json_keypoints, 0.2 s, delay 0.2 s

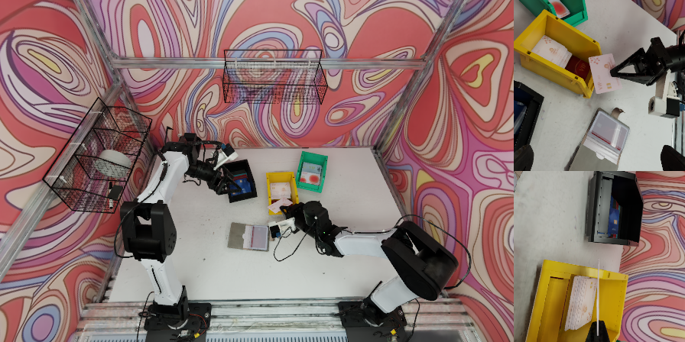R 331 -41 101, 72 56 -40, 37 18 91, 1. L 364 134 220, 3 -81 -59, -85 -33 41, 91. Camera -130 61 878, 64 -1 -77, -1 -100 0
{"right": {"points": [244.3, -108.4, 150.0, 327.3, -43.2, 92.1, 334.9, -39.4, 110.8]}, "left": {"points": [360.6, 231.4, 290.9, 317.3, 116.0, 243.2, 411.1, 152.9, 197.3]}}

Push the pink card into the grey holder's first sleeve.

{"right": {"points": [263.7, -119.8, 156.7, 319.3, -19.0, 121.3, 322.5, -16.0, 140.8]}, "left": {"points": [346.3, 232.0, 285.4, 285.7, 130.7, 225.9, 394.2, 139.1, 204.5]}}
